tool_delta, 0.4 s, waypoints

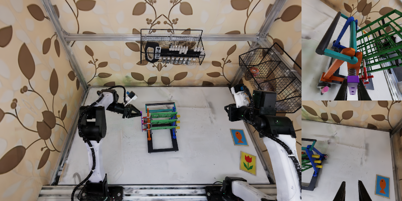R 355 578 430, -14 64 76, 98 0 18, 19. L -69 746 514, 95 30 -12, 6 -53 -85, 15. Camera 898, 0 77 63, 100 0 0

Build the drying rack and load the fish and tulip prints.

R501500500500500500501 L500498503500501501485
